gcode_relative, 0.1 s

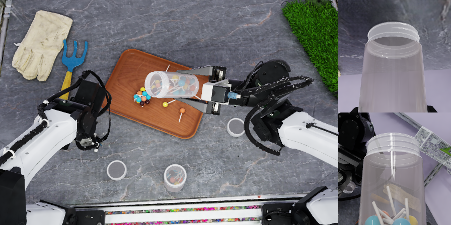R 273 8 255, 15 99 3, 86 -15 49, 54. L 249 348 77, 24 67 -70, -94 34 0, 54. Camera -17 46 864, 35 -2 -94, -4 -100 1

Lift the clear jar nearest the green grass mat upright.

T1 G91 G1 X0.0 Y0.0 Z0.0 A0.0 B0.0 C0.0 S12.8
T2 G91 G1 X-0.2 Y0.0 Z1.9 A-0.1 B0.2 C-0.2 S13.0
